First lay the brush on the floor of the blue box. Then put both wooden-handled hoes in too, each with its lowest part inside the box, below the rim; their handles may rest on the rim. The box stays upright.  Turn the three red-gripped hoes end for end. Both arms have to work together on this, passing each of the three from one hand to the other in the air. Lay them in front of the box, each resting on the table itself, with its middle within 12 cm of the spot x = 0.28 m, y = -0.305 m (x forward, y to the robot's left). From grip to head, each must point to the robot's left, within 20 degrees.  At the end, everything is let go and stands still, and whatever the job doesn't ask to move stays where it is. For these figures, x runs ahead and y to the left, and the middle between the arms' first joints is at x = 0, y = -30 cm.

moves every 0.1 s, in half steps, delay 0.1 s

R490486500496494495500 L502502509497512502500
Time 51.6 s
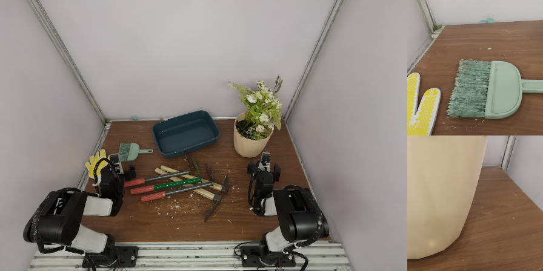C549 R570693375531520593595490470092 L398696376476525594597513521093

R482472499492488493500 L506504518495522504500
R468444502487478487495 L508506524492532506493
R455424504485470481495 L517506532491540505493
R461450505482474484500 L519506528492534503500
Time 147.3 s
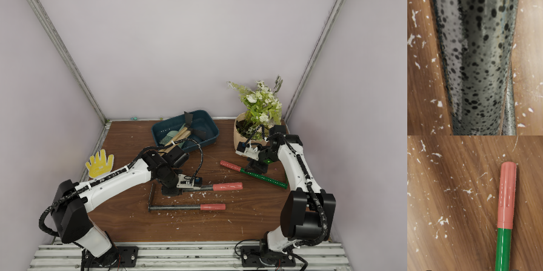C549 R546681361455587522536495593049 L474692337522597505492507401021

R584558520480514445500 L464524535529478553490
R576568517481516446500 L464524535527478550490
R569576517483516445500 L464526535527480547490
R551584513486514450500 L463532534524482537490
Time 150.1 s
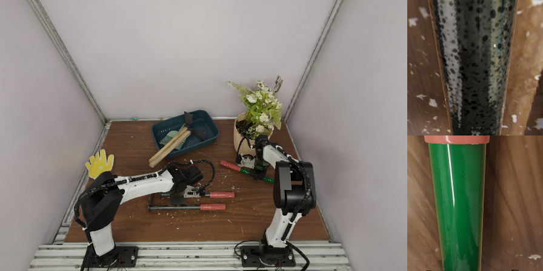C549 R564716369505599512543487589050 L467714342486596522499522403021

hold
hold
hold
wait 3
R498500501500500500460 L500500497500500500519
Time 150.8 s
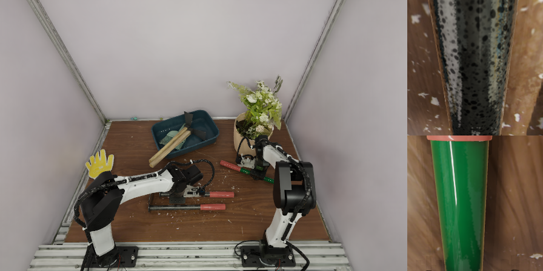C549 R564716368505599511543487590050 L467714342486596522499523403021

R498500501500500500460 L500500497500500500519
R500500500500500500469 L502500499500500500516
R501498504503500500479
R501498504503500500479
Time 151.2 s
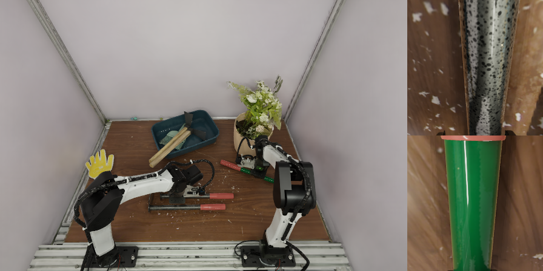C549 R564716368505599511543488590022 L467714343485596523500523403039

R501498504503500500479
R501484504506500501490 L500488497500502497500
R501470504510500500490 L502474496502502493500
R499442506516500500490 L502452496505500491500
R499416506523500500490 L503434495509500485500
R498388507527498515490 L502430493504504479500
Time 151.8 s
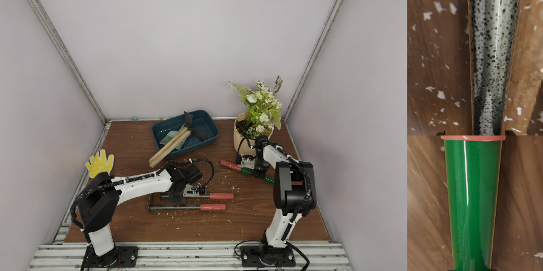C549 R564715367505599511543488590022 L467711343488596525500525403039

R496372511526494530490 L503434495497506474500
R486372508523492543490 L505446491491512469500
R475372507523488548490 L504458489484516467500
R468400505521486537490 L506476488486514475500
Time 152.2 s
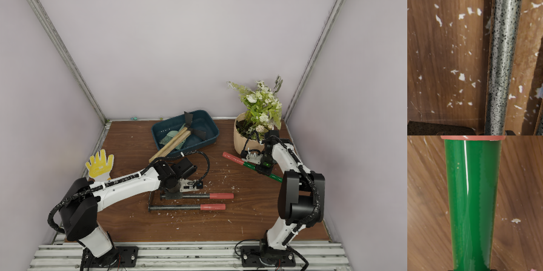C549 R565701367493598518546487588022 L468700343501596527503527404039

R451402495521484540490 L509480485483518472505
R439402487522484544490 L513478485483520468505
R449410494523488536490 L509482485485518474500
R443406492525488539490 L513472487487518470500
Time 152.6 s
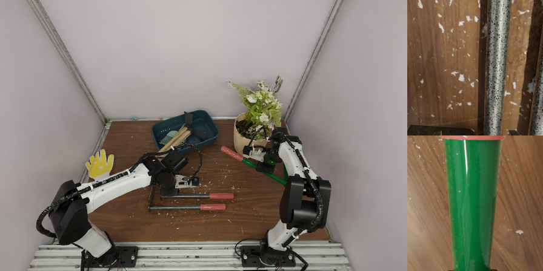C549 R560693364474595519545494589022 L467696343513597520503520402043

R430402489529488543490 L519468485486522465500
R442416494527490537490 L517476486487518470500
R431418486526488543490 L519468488489518466500
R422426478524488547490 L522464486488520461500
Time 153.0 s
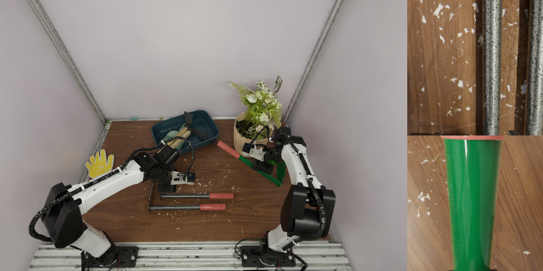C549 R553685362460588524543495590022 L468693343526596513500514401043

R434438480519490541490 L519468488490518467500
R427432478523490546490 L519464488490520465505
R418424480527490550490 L525460486488522461505
R428432483523490543490 L521464488490518467500
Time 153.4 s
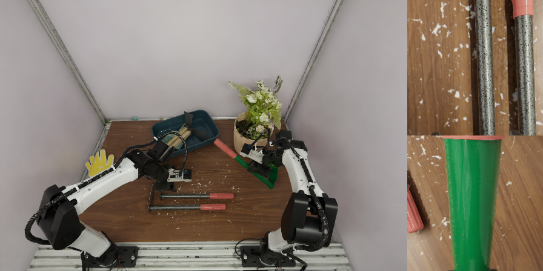C549 R546682358446580526542499591022 L469690343539592506497508400047

R421424480527490547490 L521456488490520462500
R415418482528488552490 L526448487490522457500
R429428484526490546490 L523452490492518463500
R424418483527488550490 L523446490492520461500
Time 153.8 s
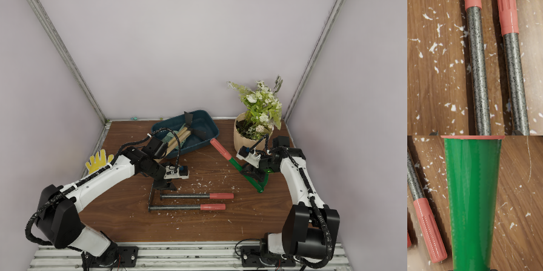C549 R538679354434571527540502592022 L469687343549587500494503400048

R418414483529490556490 L526444487490522457500
R431422486527490547490 L521452488493518465500
R426414479528488552490 L521450488490518462505
R422404482530488555490 L523452487488520459505
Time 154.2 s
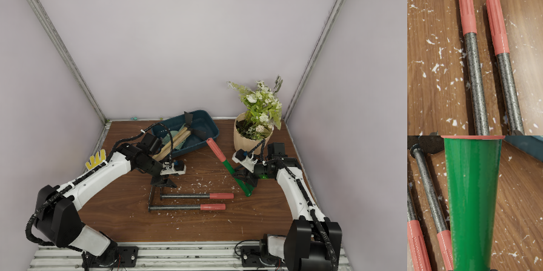C549 R528676349422556528538507592022 L471681343562578493489500401049

R435414485529488546490 L518458491490518465500
R428406480529484551490 L521456491488518461500
R424398481533484555490 L523454487485520458500
R438408482531486547490 L520458490489516463500
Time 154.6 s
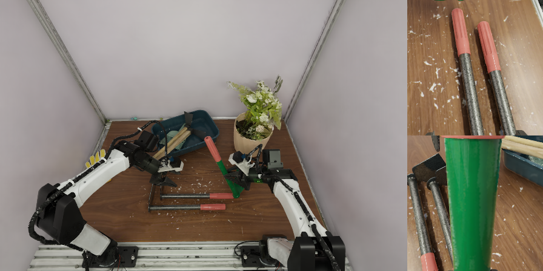C549 R519672346413541529536510593022 L472677342572568486484497401052

R435396475533484553490 L520456490488518461500
R432384477539484556490 L522450486487520457500
R446394479538486546490 L520456490489516463500
R438384470541484549490 L520456487486516460505
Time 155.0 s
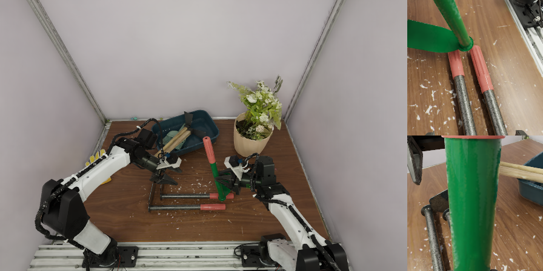C549 R509671342407523528532516593022 L474673342579557478478494403052

R434374468545488554490 L522452486487516457505
R449386474544490544490 L520458490489514463500
R453388476541494546490 L524464489486514460500
R453384476542498551490 L532466485486516455500
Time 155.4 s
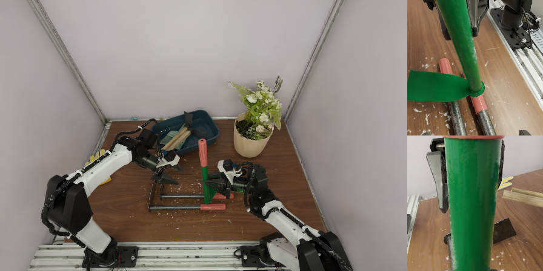C549 R499666337403506522523518596022 L476669341585545471472492404057

R467394480542500544490 L550478479488512461500
R488400484540502535490 L562490475492508471500
R508402494539506528490 L552492475496506478500
R512412496538508523490 L548482480501504482500
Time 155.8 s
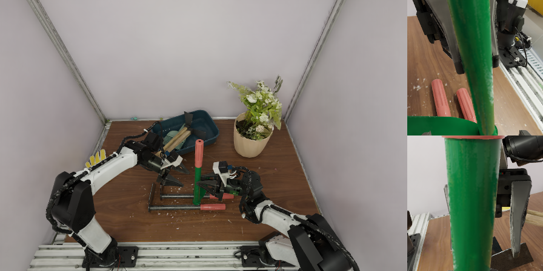C549 R493663335402494519518518597022 L483671338587534465467489406057

R511424494533506520490 L543474487504502482500
R509430493531504517490 L539480485500502484500
R508438491529504515490 L538486483500504487500
R507446492525502513490 L527486489501502489500
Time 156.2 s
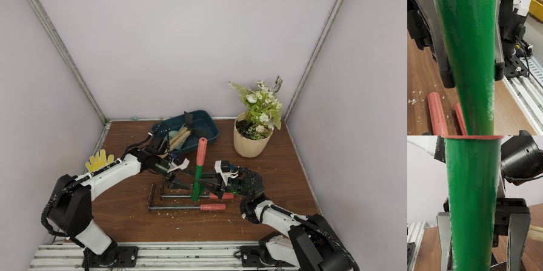C549 R493658335403489521519513597022 L489671336589531465467490406057

R505458496520502510490 L523488490503502490500
R503472498515502506490 L519490488501502492500
R500482500508502504490 L519490488502502493500
R501488502 L517492486504502492500
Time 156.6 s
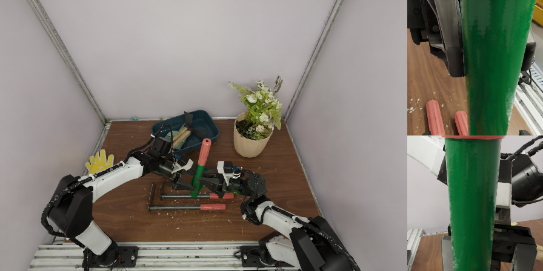C549 R494654334403483520519506598022 L493671335589529465467489406057

R500492503 L517492486505502494500
R500496503 L514492489505504494500
L508488491505504494500
L505488494505504494500
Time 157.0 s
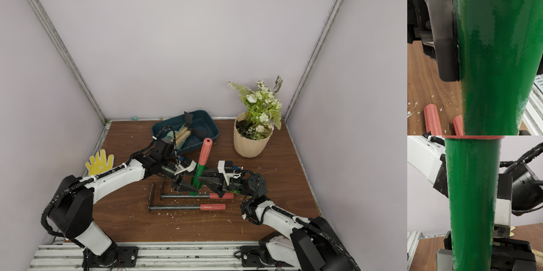C549 R494652334404482520520504598022 L495672334589529465467489406057

L503488495505502494500
L502488493505504494500
L502488493504504492500
L501490492503504495500
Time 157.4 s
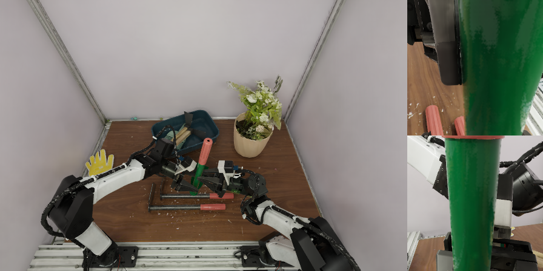C549 R494652334404482520520504598022 L495671334589529466467490406057

L499492493502504496500
L498494491
L498496494
L498498494
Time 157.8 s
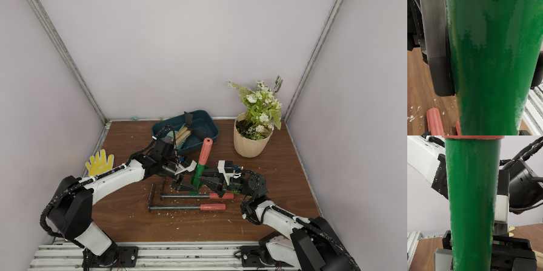C549 R494652334404482520520504598022 L496670334589528466467492406057

L499500496
hold
hold
hold
